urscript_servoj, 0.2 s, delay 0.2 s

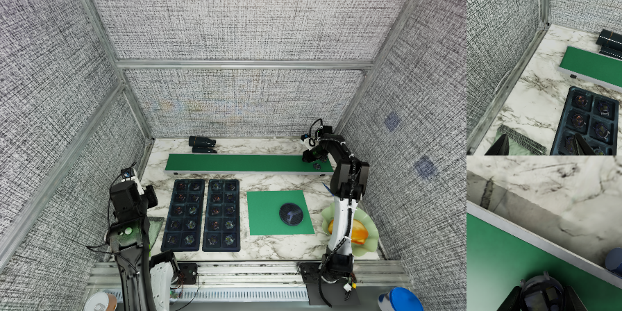R joints -9 139 121 -52 -13 -31, 548 -350 46, 35 17 -92, 43 -90 0, 36. L joints 20 37 51 -47 -2 -1, 220 393 267, 78 32 -54, 38 -93 0, 52. Camera -131 69 885, 64 -1 -77, -1 -100 1
servoj([-0.1571, 2.4328, 2.1059, -0.9157, -0.2217, -0.5497]) # right
rq_move(155) # right
servoj([0.3545, 0.6481, 0.8916, -0.8132, -0.0338, -0.0123]) # left
rq_move(112) # left

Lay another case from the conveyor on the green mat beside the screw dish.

servoj([-0.1562, 2.3686, 2.1468, -1.0264, -0.2218, -0.5512]) # right
rq_move(184) # right
rq_move(111) # left
